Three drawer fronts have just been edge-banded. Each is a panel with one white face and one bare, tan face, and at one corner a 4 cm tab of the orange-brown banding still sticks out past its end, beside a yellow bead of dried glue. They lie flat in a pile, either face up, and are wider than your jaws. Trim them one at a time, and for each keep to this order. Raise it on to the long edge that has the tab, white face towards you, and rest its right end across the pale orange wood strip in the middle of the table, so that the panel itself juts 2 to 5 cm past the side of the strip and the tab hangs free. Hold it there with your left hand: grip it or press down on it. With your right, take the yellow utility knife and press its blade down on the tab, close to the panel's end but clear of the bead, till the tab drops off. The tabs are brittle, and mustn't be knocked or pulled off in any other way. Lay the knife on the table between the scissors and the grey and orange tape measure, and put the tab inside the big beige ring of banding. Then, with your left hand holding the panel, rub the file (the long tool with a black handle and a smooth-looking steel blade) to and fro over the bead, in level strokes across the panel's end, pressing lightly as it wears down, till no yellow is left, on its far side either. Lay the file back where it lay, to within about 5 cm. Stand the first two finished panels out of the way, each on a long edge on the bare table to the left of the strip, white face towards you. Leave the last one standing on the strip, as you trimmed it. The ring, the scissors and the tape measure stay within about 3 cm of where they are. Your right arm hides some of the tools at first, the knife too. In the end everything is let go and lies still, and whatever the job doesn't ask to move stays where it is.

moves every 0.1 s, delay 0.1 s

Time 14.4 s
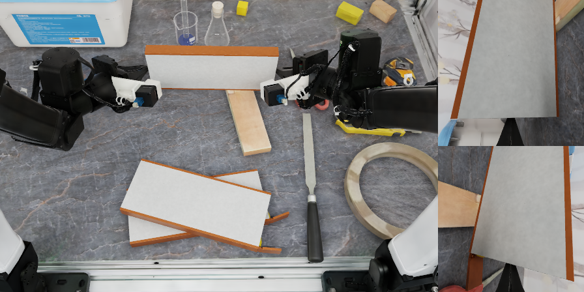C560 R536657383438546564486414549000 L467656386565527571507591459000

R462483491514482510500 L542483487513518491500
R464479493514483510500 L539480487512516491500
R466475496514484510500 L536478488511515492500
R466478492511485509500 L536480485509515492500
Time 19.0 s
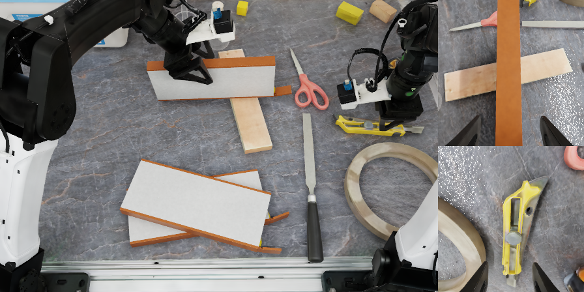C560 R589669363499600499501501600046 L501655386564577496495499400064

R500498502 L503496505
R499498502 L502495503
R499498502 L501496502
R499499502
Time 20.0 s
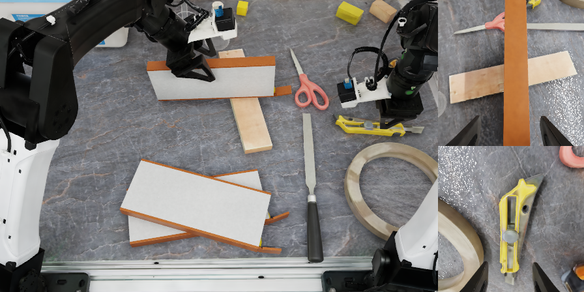C560 R589669364500600499501501600046 L502655387565576498495501400064

R502518500 L499500496500499500477
R502524500 L499500496500499500488
R502528498 L499499496
R502525497 L500495498
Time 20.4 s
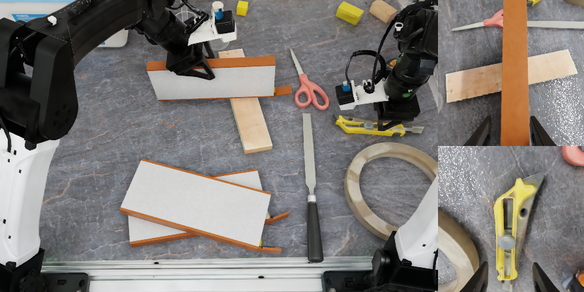C560 R589672365500600500501500600046 L502656387564577497496500400042

R502521498 L500494498
R502514498 L499494498
R502509498 L499494498
R502506496 L500492498
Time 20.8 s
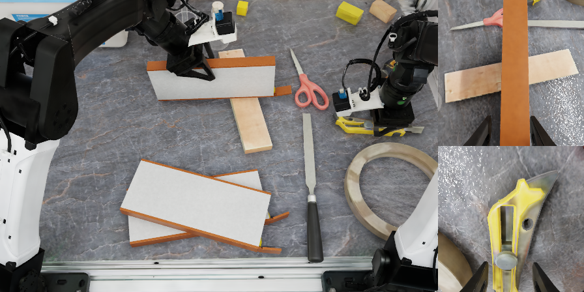C560 R590678365500600500501500600046 L502657387564577497496499400042

R501505495 L500490499
R501505494 L500490500
R501505493 L500493500
R501504494
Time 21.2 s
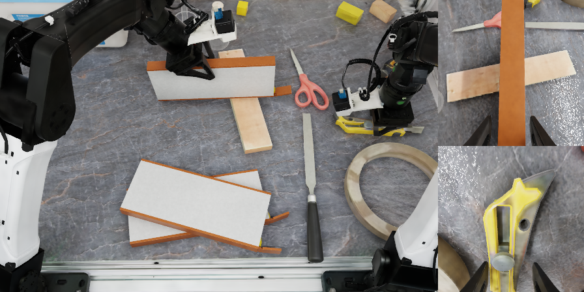C560 R590679366500600501501499600046 L501655386564577498496500400042

R500503496 L500503500
L500504500
L500504500
L500503500
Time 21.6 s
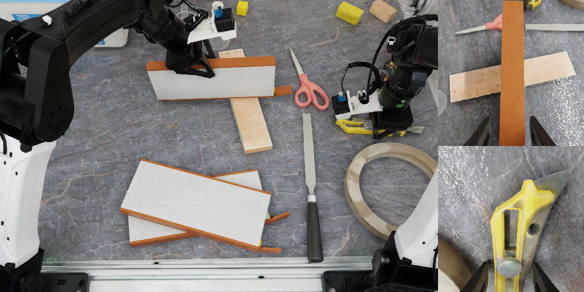C560 R589680364500600499501501600046 L502654386565576499496502400042

L500503500
L500503500
L500503500
L500503500
L500503500
L500503500
L500503500
L500503500
L500503500
L500503500
L500503500
L500503500
L500503500
L500502500
R500499500500501500460 L500502500500500500460
R500499500500501500460 L500502500500500500460
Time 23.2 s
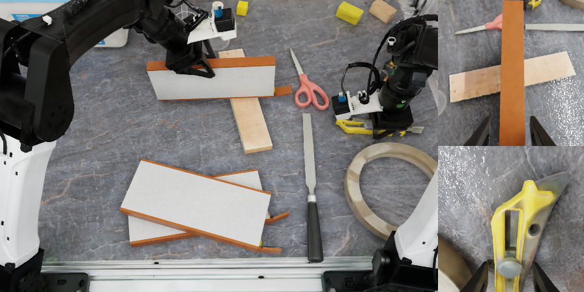C560 R589680364499600499500501600041 L502654386565576499496501400032

R500500500500501500465 L500502500500500500479
R500499500500501500466 L500501500500500500478
R500499500500501500466 L500502500500500500478
R500486500501504503490 L493520495495499506490
R500473499501507506490 L486538490491498511490
R496456502501512512490 L486537491491498511490
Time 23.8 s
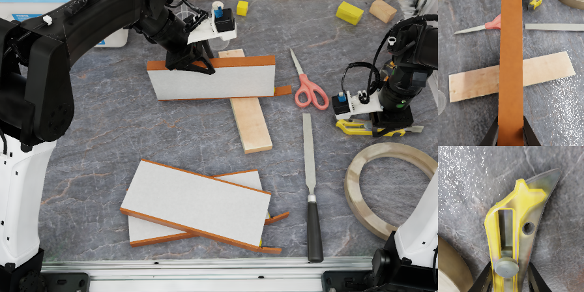C560 R590679364498600499502501600036 L502654386565576499496501400022

R493439507503516516490 L486536491491498511490
R480437518502522522490 L487535491492498510490
R467443523499527527490 L487535491492498510490
R454458528495530533490 L487536491492498510490
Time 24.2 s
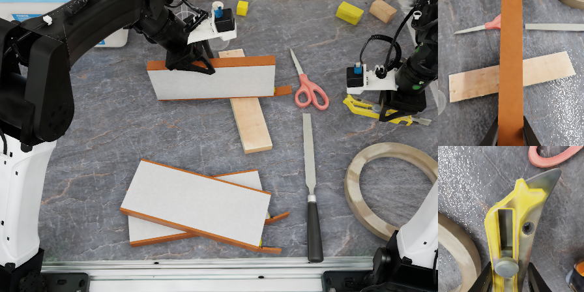C560 R589666368484599502518500598036 L502654386565576499496501400022

R446474530490532538490 L487535490491498510490
R442483532486532540490 L487536490491498510490
R441481535485533541490 L487536490491498510490
R438474540484531541490 L487535490492498510490
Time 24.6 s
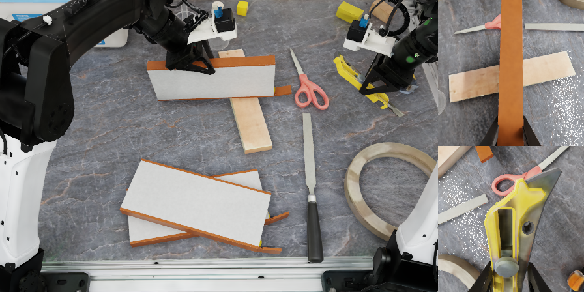C560 R578659379455589505545518588036 L502654386565576499496501400022

R436470543482528542490 L487535490492498510490
R437468545479525542490 L487536490491498510490
R438469543476523543490 L487536490491498510490
R442470538476521541490 L487536490491498510490
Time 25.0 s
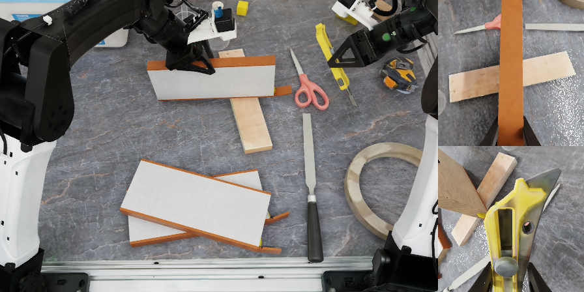C560 R564655392431572508555545571036 L502654386565576499496501400022

R445471533476518540490 L487536490491498510490
R452478527481514534490 L487536490491498510490
R457486525486511529490 L487536490491498510490
R462497517492508522490 L487536490491498510490
